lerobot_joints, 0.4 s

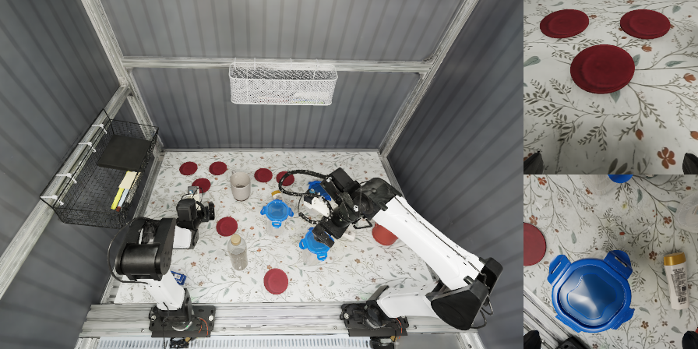R joints 36 78 81 -79 -1 -12, 210 -145 219, 17 17 -97, 75 -66 2, 95. L joints 0 98 27 41 -3 -1, 401 310 47, 86 4 -51, 4 -100 -1, 96. Camera -125 66 893, 63 -2 -78, -1 -100 1
{"right_j1.pos": 36.4, "right_j2.pos": 77.8, "right_j3.pos": 81.1, "right_j4.pos": -79.2, "right_j5.pos": -1.0, "right_j6.pos": -11.9, "right_grip.pos": 99, "left_j1.pos": 0.0, "left_j2.pos": 98.1, "left_j3.pos": 26.8, "left_j4.pos": 40.9, "left_j5.pos": -2.9, "left_j6.pos": -1.0, "left_grip.pos": 100}

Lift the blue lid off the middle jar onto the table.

{"right_j1.pos": 39.2, "right_j2.pos": 80.4, "right_j3.pos": 82.5, "right_j4.pos": -82.7, "right_j5.pos": -1.8, "right_j6.pos": -14.1, "right_grip.pos": 99, "left_j1.pos": 0.0, "left_j2.pos": 98.1, "left_j3.pos": 26.8, "left_j4.pos": 40.9, "left_j5.pos": -2.9, "left_j6.pos": -1.0, "left_grip.pos": 100}
